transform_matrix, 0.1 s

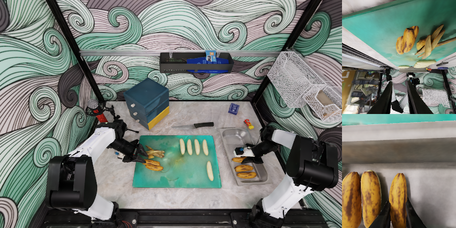R 278 -333 16, -3 42 -91, 100 6 -1, 25. L 240 187 120, -12 -67 -73, 98 -17 -1, 29. Camera -58 58 799, 65 0 -76, 0 -100 0
right matrix: -0.048 0.998 -0.031 0.278 0.904 0.056 0.424 -0.333 0.425 -0.008 -0.905 0.016; gripper: 0.025
left matrix: 0.121 0.985 -0.124 0.240 0.722 -0.173 -0.670 0.187 -0.682 -0.008 -0.732 0.120; gripper: 0.029

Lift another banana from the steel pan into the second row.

right matrix: -0.048 0.998 -0.031 0.279 0.904 0.056 0.424 -0.333 0.425 -0.008 -0.905 0.027; gripper: 0.024
left matrix: 0.121 0.985 -0.123 0.240 0.722 -0.173 -0.670 0.187 -0.682 -0.008 -0.732 0.120
